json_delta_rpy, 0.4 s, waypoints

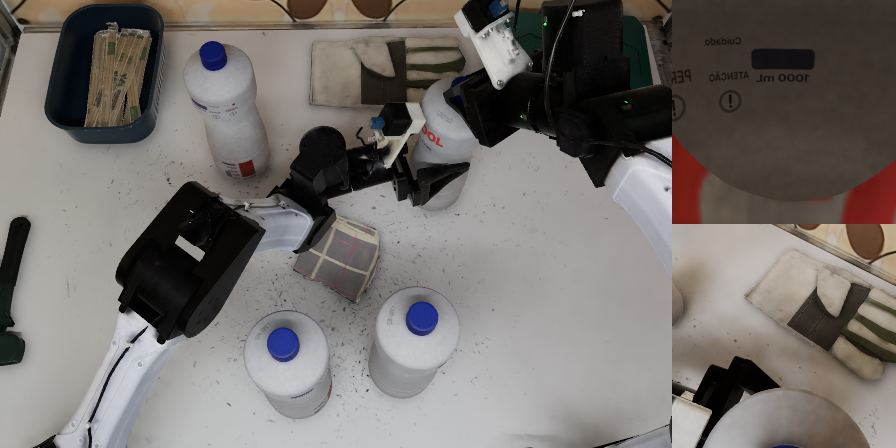R 432 -147 253, 61 46 -65, 58 -81 -3, 30. L 436 -148 131, 25 -96 10, -97 -25 1, 77. Camera -1 -2 854, 40 1 -92, 0 -100 -1

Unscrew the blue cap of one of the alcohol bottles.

{"right": {"position": {"x": -22.0, "y": -2.0, "z": 14.0}, "rotation": {"roll": 0.2, "pitch": -1.7, "yaw": 22.8}, "grip": 0.15}, "left": {"position": {"x": -22.0, "y": -2.0, "z": 26.0}, "rotation": {"roll": -2.0, "pitch": -0.2, "yaw": -6.2}, "grip": 0.66}}
